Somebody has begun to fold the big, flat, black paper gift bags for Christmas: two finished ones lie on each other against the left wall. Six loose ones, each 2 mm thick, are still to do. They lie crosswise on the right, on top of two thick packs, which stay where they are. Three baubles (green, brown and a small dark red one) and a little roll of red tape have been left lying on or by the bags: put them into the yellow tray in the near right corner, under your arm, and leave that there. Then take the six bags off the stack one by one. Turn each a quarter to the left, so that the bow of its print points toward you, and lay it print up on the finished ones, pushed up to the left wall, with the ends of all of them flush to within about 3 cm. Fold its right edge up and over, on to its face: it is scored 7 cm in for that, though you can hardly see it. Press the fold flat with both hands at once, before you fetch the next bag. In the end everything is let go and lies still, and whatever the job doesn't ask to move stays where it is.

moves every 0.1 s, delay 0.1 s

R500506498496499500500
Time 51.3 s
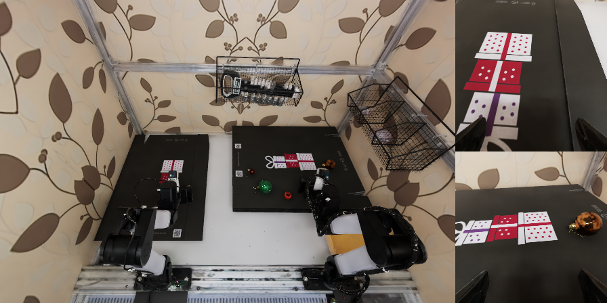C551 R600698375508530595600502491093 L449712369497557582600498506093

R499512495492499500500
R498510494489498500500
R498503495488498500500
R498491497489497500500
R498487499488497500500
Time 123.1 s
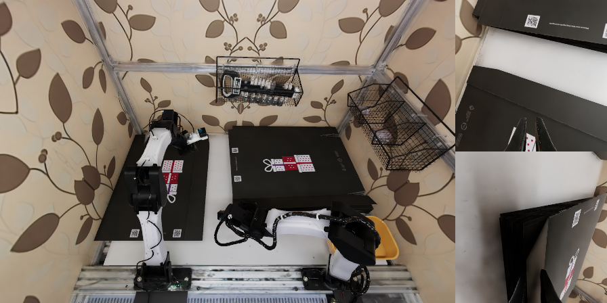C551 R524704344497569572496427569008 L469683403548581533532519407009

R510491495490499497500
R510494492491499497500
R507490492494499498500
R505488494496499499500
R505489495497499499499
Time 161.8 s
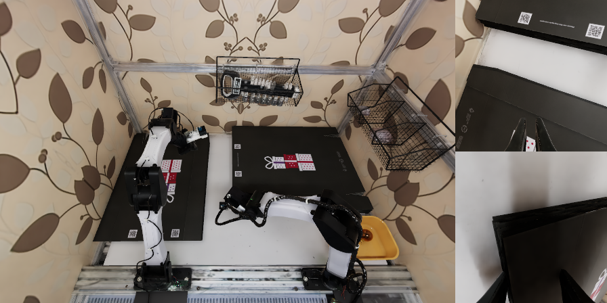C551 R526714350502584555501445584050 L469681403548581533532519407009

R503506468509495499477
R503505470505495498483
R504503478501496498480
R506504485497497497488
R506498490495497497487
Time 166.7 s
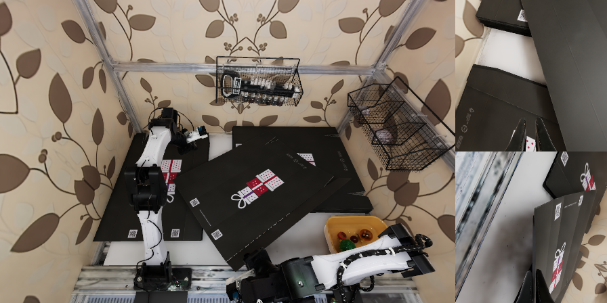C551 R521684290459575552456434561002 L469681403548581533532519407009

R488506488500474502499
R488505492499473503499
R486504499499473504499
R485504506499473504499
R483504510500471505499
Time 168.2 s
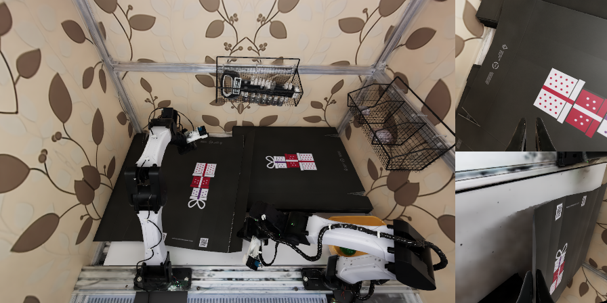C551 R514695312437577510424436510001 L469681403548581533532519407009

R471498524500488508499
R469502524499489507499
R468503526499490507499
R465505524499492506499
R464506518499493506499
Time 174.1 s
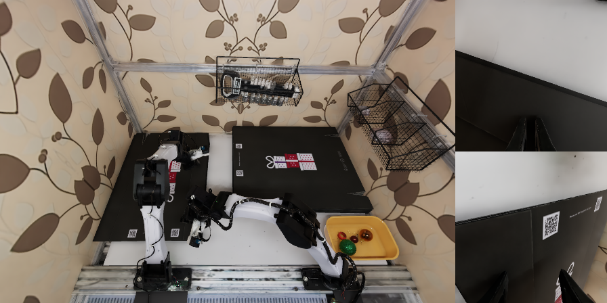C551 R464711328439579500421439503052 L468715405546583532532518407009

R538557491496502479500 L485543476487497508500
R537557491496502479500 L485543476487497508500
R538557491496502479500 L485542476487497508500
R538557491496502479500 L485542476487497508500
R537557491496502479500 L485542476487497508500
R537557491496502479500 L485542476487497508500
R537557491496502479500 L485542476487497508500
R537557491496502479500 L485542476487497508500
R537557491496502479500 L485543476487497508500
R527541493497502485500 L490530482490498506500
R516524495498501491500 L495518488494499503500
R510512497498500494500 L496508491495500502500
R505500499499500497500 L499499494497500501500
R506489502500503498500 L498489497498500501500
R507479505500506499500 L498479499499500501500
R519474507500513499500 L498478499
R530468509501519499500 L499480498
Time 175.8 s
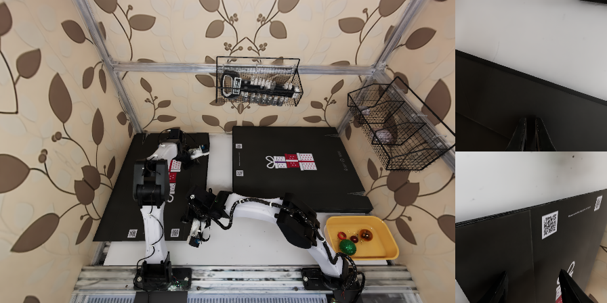C551 R464710328440580500420440506052 L468712405546583531532517407009

R541469510502524499500 L499483495
R544474511502527499500 L500480495
R544483512502528498505 L500474496
R544490513501529497505 L500468497502500499500
R544491513501529497500 L501463497
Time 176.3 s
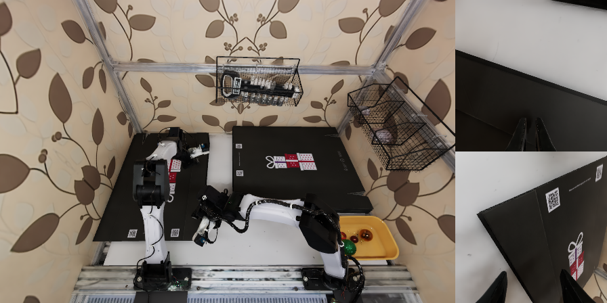C551 R478703329444582514423443527055 L468711404546584529531515406009

R544488512502530498500 L502459497
R545486511503529498500 L502457495
R545486510503529498500 L503456494
R546488509502529498500 L503456494
R548491508501529497500 L503456494502500498500
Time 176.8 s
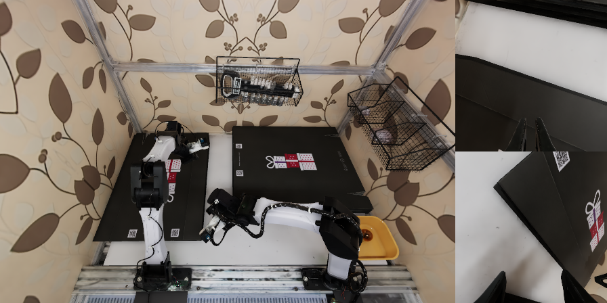C551 R492701332453583530434444551056 L468700404546584530531516407009

R549493508501528496505 L502458493
R549494508501528496505 L502460492
R549495510502528496500 L504462493
R549496512502529496500 L504464492501501498500
R548498515502529495500 L504468492502501497500
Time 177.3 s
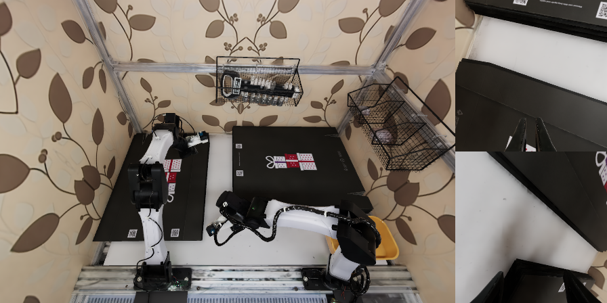C551 R505699334465584541453446570061 L468690404546583531531518407009

R547500517502529495500 L503471492501501497500
R547503520501529495500 L504474493502501497500
R547504523502529495500 L505473495502501497500
R539503517502521495500 L505479495502501497500
R534505515502519495505 L504481495502501497500
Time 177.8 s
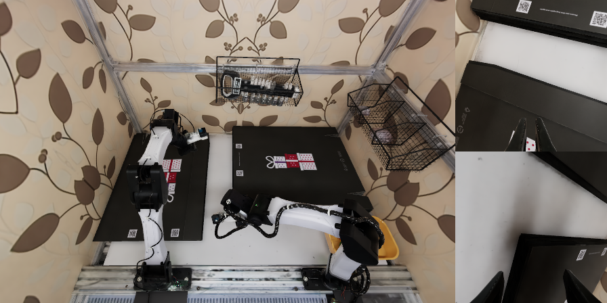C551 R515700339481585549475448582061 L468685404546583532531518407009

R531507514502517495505 L504484495502501497500
R531509515501517494500 L504485495502501497500
R529510514501515494500 L505485495502501497500
R526509512501512493500 L505485495502501497500
R522505511502510494500 L504486496502501497500
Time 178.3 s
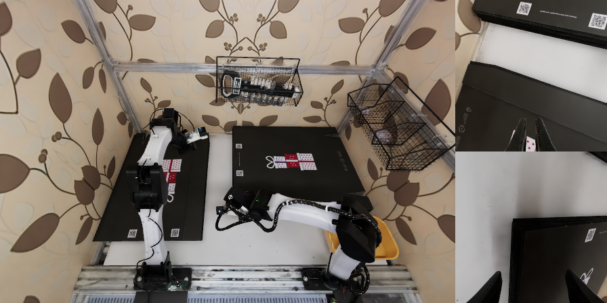C551 R522702343490586550490449585065 L468683404546583532531518407009

R521504511502509494500 L503490497
R520503511502509495500 L502497498
R519502512502509495500 L501502499
R518500511503508495500 L500503499
R515499509503506495500 L499503499
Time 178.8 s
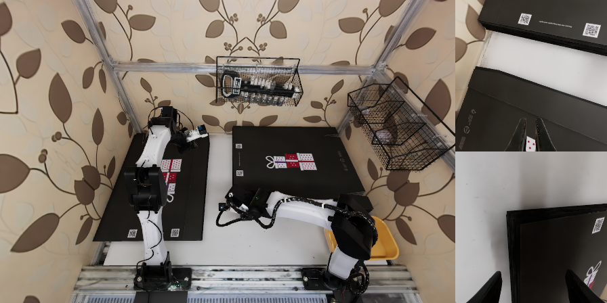C551 R525704346496587550497450587065 L469679403548581533531520407009

R514499506503505495500 L499504500
R513498506503504495500 L499503500
R513498505503503495500 L500503500
R512498505502502495500 L500503500
R511498504502502496500 L500503500
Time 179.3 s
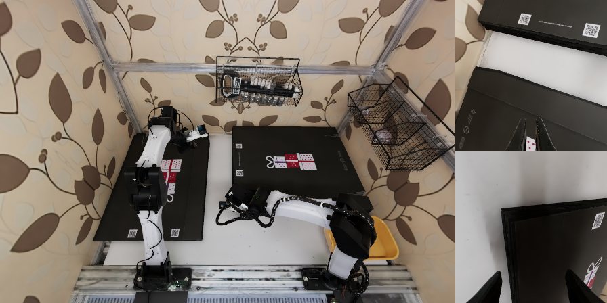C551 R526704347498586551499449586065 L469679403548581533531520407009

R508498503501501497500 L500503500
R504499502 L500503500
L499503500
L499503500
L500502500
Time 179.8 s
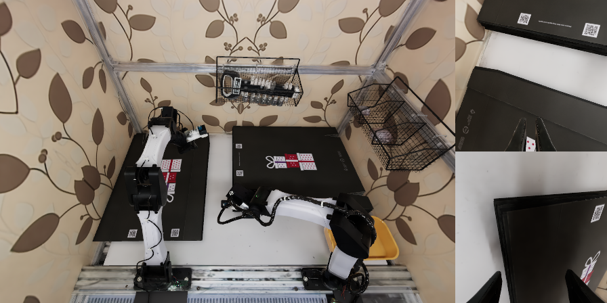C551 R528704348502585552499448585065 L469680403548581533531519407009

hold
hold
hold
R497507499496499501500
R495515499491499502500
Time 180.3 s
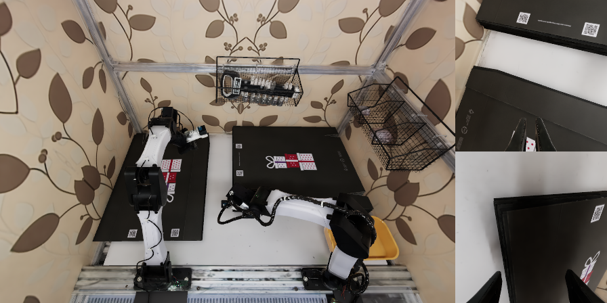C551 R528704348502585552499448585065 L469680402548581533531519407009

R495523501490499502500
R496530501489500501500
R498531498492499501500
R497529496494499501500
R495520499500500503500
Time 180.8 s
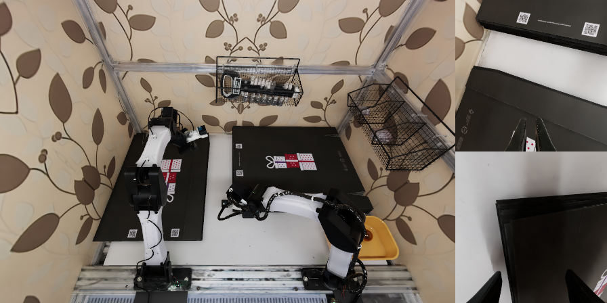C551 R529711349503590544499456590065 L469680402548581533531519407009

R496516501503501502500
R497512494509500502486
R499508487514499501486
R501507477516498500479
R502507471514497499486
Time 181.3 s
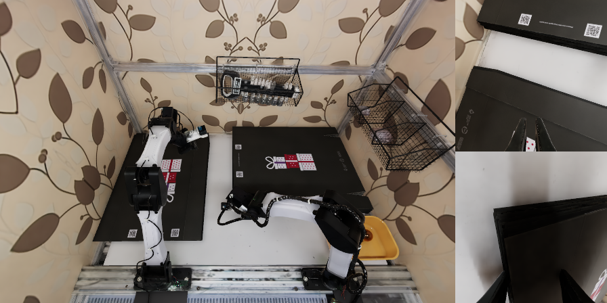C551 R528714350501584554499446584049 L469680403548581533531519407009

R502506470510496499477
R503505472506496499484
R504503480502497499480
R506504487498498497488
R506498492496498497487
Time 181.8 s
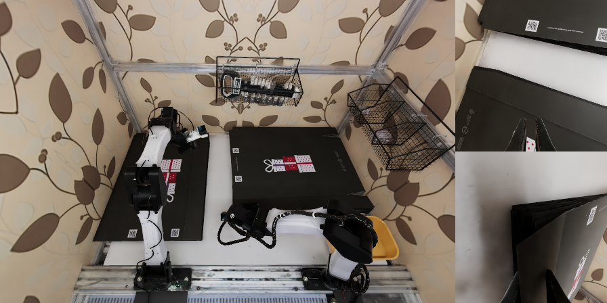C551 R527710344499572569496431572020 L469680403548581533531519407009

R507496495494498497491
R505489497494498497485
R504487497493498498489
R504492493491497497500
R504494491492498497500
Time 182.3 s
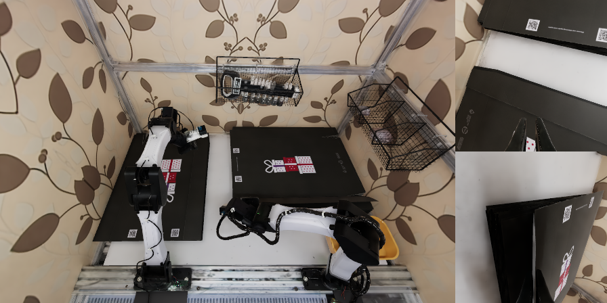C551 R526702347498571571497429571001 L469680403548581533531519407009

R502491491494498499500
R499488492497498500500
R500490493
R501492494
R502494496
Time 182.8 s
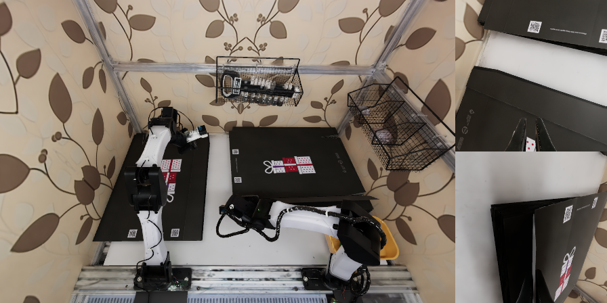C551 R526700346498574567496433574001 L469680403548581533531519407009

R502495496
R502495496
R501495496
R501495497
R501497498
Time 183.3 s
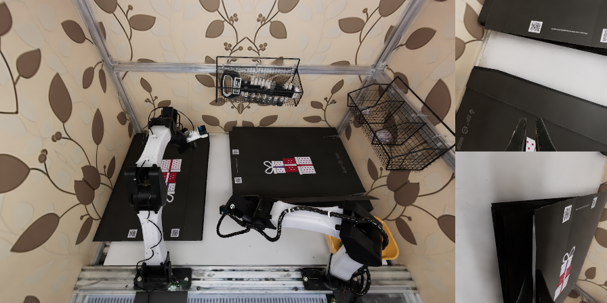C551 R526699345498574567496433574001 L469680403548581533531519407009

hold
hold
hold
R502493492499500500499
R506486484498500500499
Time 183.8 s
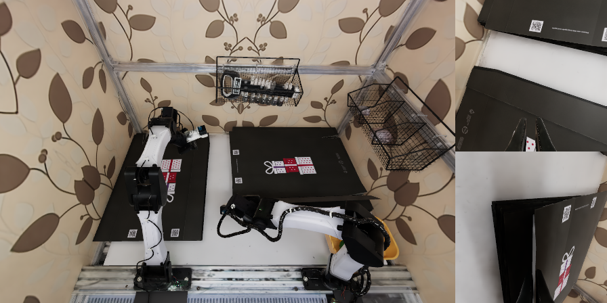C551 R527699345498575566495434575001 L469680403548581533531519407009

R503474470499499503499
R499465460499497506499
R495471455500496506499
R492479457500496506499
R491487460500497505499
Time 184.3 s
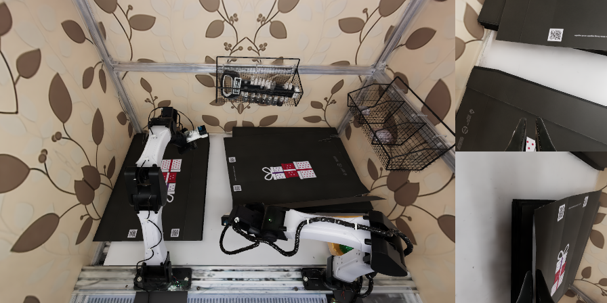C551 R527689330491576565491434575001 L469680403548581533531519407009

R494493475500499504499
R492492475501498505499
R490490472501497506499
R486489463501494506499
R488491472501496506499
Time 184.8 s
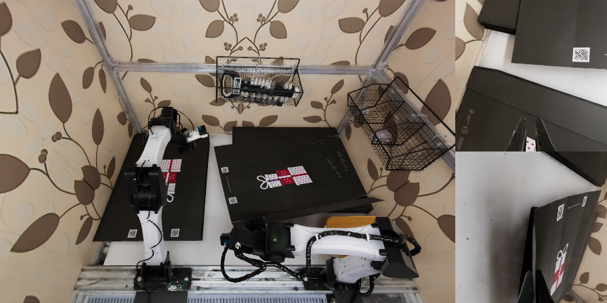C551 R525686316485576563484435575002 L469680403548581533531519407009

R489491473501494506499
R491491470501492506499
R489490462501489506499
R491493471500492505499
R493497473500489503499
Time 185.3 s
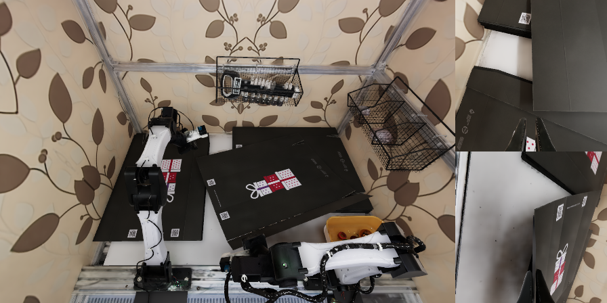C551 R521683301473575560475435571002 L469680403548581533531519407009

R494498470500485503499
R493499468501479502499
R491502467501475501499
R489505476500474501499
R487507480500472501499
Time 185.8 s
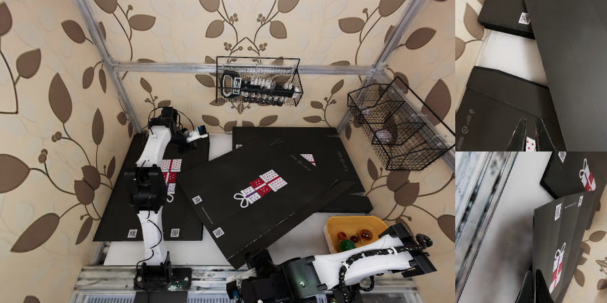C551 R521682290460575553459434563002 L469680403548581533531519407009

R487507486500471501499
R485505490500471502499
R484505498500471503499
R484505504500471504499
R483505509501470505499
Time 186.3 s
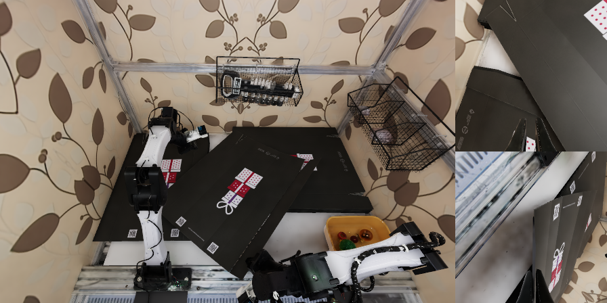C551 R522685288448576539439435546002 L469680403548581533531519407009

R481503510501467506499
R477502514501466507499
R474502516501465508499
R473503520501468508499
R473506523501472507499
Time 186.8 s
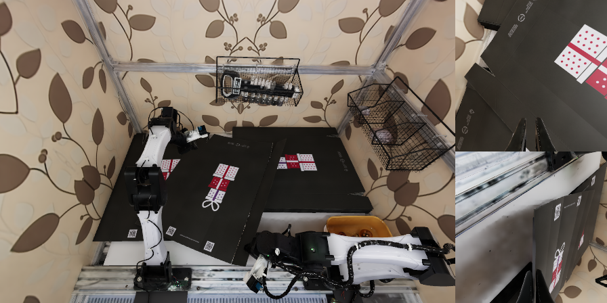C551 R520688299440576524429435527001 L469680403548581533531519407009

R474507521501476506499
R473507523501479507499
R470503526500480508499
R466500531500481509499
R469496524500484509499
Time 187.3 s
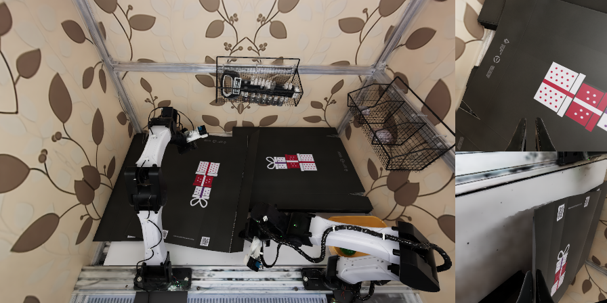C551 R516695312438578512423437513001 L469680403548581533531519407009

R468498522500485509499
R467500523500486509499
R467503525499487508499
R463505523499489507499
R461505518499490507499
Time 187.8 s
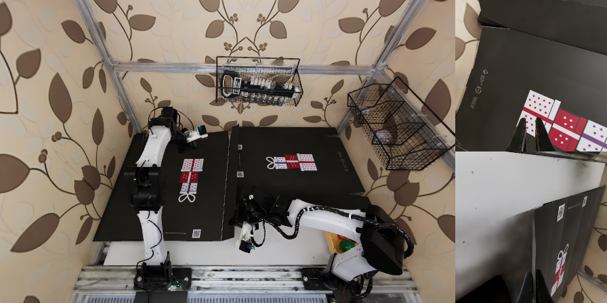C551 R507697323435576504424435504002 L469680403548581533531519407009

R467503510499492506499
R470504507499493506499
R473504504499495505499
R471505504498495504499
R474505502498495504499
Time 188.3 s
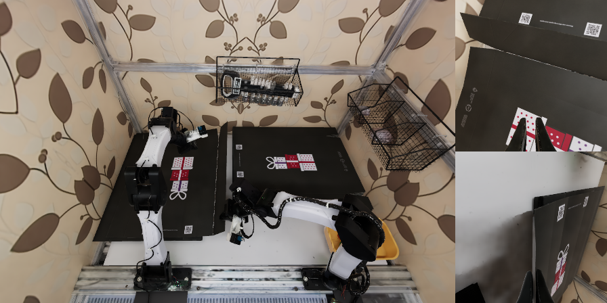C551 R498699328435576501424435500002 L469680403548581533531519407009

R477505500498496503499
R480506498498496503499
R481506498498496502499
R482507498498497502499
R483507498498497502499
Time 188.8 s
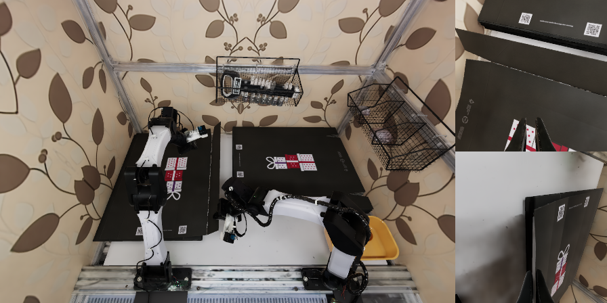C551 R492700329434576500424434499002 L469680403548581533531519407009

R485507498498497501499
R487506499499498502499
R489506499499498502499
R491506499
R491506499
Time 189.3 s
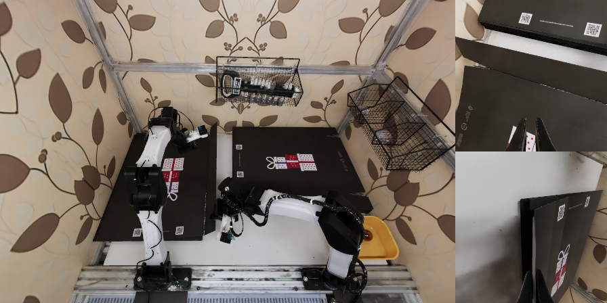C551 R489701329435576499424435498002 L469680403548581533531519407009

R491506499498498502515
R491506499498498502515
R491505500499498502512
R492506499
R493505499
R495502499
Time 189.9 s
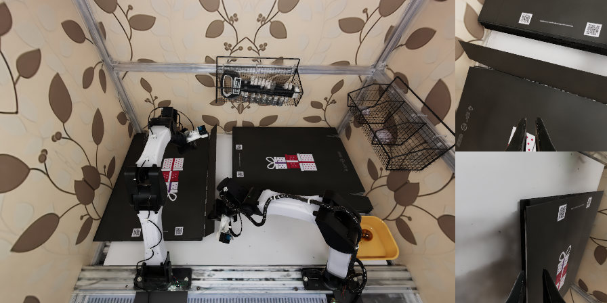C551 R488702329435576498424435497016 L469680403548581533531519407009

R496499500
R497498500
hold
hold
hold
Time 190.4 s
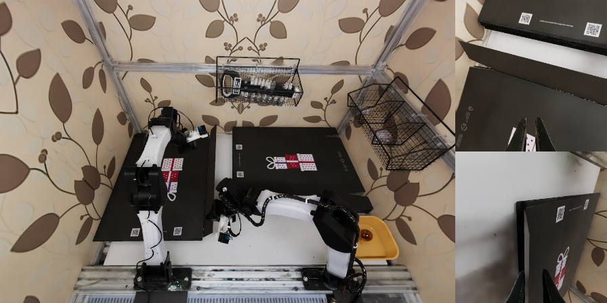C551 R487702328433574497426433497016 L469680403548581533531519407009

hold
R497498500499502498500 L500503502
R493494500499503497500 L500506504501500500500
R480495500499504496520 L500512506
R472498500498505494520 L500517506
R469508501498507492525 L500524504
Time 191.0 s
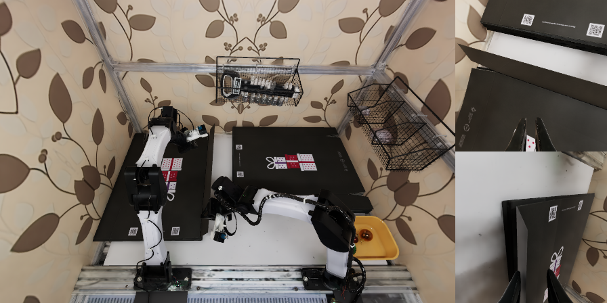C551 R481699328432574497427432496030 L469680404548580535531521407009

R473515501498508490515 L499530502
R480520501498509490510 L499528504
R484520502498508490500 L500523506500499501500
R491520502499507492500 L500531507
R495520503499506493500 L500542506
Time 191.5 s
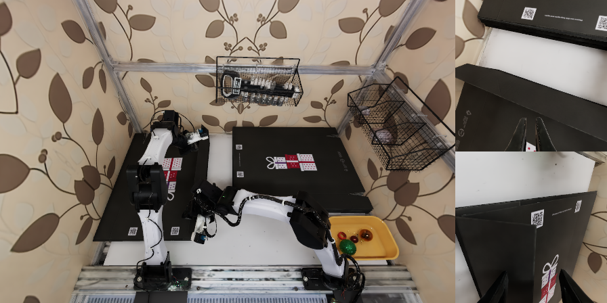C551 R466701328436576499424436498052 L469686406548580535531522408009

R501517502499506494500 L499538504498499500500
R502516502499505495500 L499542503
R502515502499505495500 L499544502
R502514502500504496500 L500546499
R502517502500504496500 L499549498498500500500
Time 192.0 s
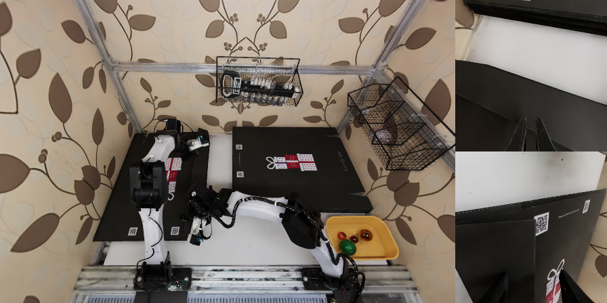C551 R464706328438578500422438500052 L469700407548581534531521407009

R504520501499503496500 L499549497498500501500
R511528500498504492500 L495544493495499503500
R517535498497504489500 L492538489494498504500
R521538496497504487500 L490531488493498505500
R521533496497504488500 L492524488494498504500
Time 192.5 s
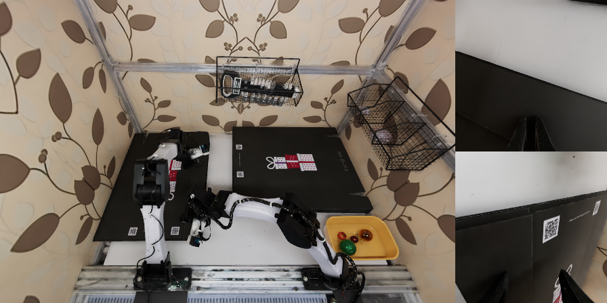C551 R464710328440580500420440501052 L468713406547583532532518407009

R525538495496504486500 L491528485492498505500
R528542494496504485500 L490531483491498506500
R530545493496504484500 L489533481490497506500
R531547493496504483500 L488535480489497507500
R533549492495504482500 L488536478489497507500
R534551491495504481500 L487538477488497508500
